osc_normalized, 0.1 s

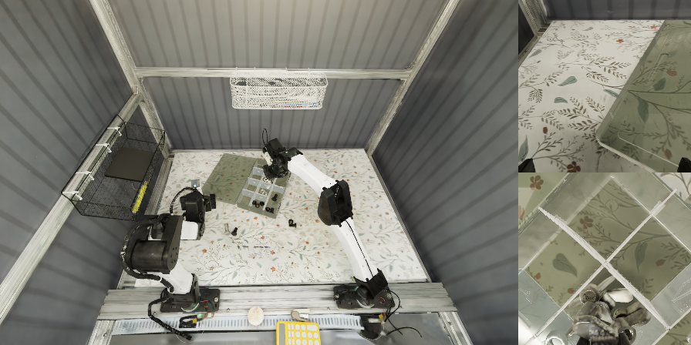R 512 4 80, 37 23 -90, 41 -91 -6, 18. L 399 326 81, 89 19 -42, 16 -98 -9, 94. Camera -129 71 877, 63 -1 -77, -2 -100 0

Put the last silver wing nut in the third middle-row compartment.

[0.001, -0.001, -0.017, 0.000, 0.000, 0.000, 1.00, 0.000, 0.000, 0.000, 0.000, 0.000, 0.000, -1.00]
